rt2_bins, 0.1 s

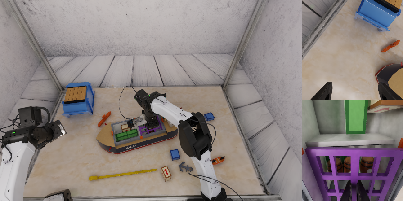R 379 -47 80, 14 4 -99, 95 27 15, 10. L 262 372 202, 54 13 -83, 50 -85 19, 69. Camera -136 -49 865, 66 -1 -75, -2 -100 -1

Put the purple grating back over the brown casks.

0 127 126 127 128 128 129 255 128 128 128 128 128 128 64
